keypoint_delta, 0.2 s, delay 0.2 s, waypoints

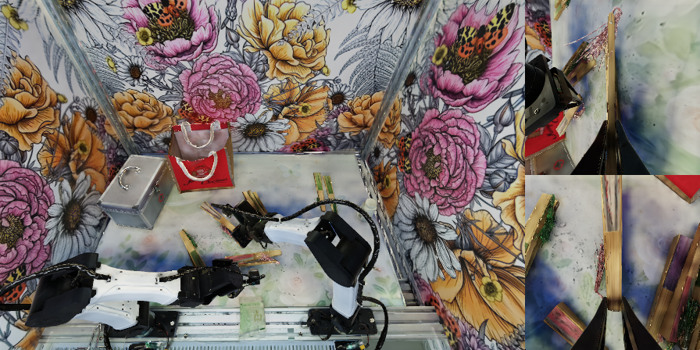R -87 827 419, -41 84 35, 64 0 77, 19. L -92 812 288, 33 71 62, 7 64 -77, 11. Camera 878, 0 76 65, 100 0 0

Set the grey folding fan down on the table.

R500510500503500504497500496 L501510499498497506498503498
